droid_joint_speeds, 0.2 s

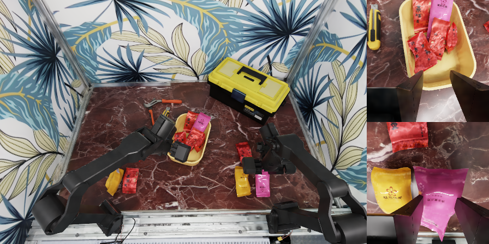R joints 9 73 43 -60 0 9, 182 -277 64, 0 -1 -100, 0 -100 1, 34. L joints -41 78 56 -35 -2 -15, 264 80 141, 43 -34 -83, -46 -88 12, 36. Camera -109 24 869, 55 2 -83, 0 -100 -2

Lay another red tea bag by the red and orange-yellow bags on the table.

[0.00, 0.04, -0.10, 0.15, 0.00, 0.00, 1.00, -0.24, 1.10, 0.72, 0.23, -0.01, 0.06, 0.55]
